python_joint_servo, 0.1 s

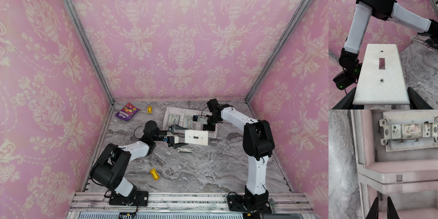R joints 18 121 95 -52 -12 -61, 419 -132 70, 12 26 -96, 98 -19 8, 11. L joints -26 87 36 54 65 38, 248 16 247, -2 -100 1, -76 0 -65, 70. Camera -134 88 897, 65 5 -76, 5 -100 -3
right.servo_j([0.313, 2.106, 1.653, -0.899, -0.205, -1.058])
right.gripper.move(0.011)
left.servo_j([-0.446, 1.517, 0.635, 0.939, 1.133, 0.661])
left.gripper.move(0.070)

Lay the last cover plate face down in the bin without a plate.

right.servo_j([0.308, 2.064, 1.658, -0.930, -0.206, -1.054])
left.servo_j([-0.472, 1.515, 0.679, 1.114, 1.127, 0.614])
left.gripper.move(0.048)
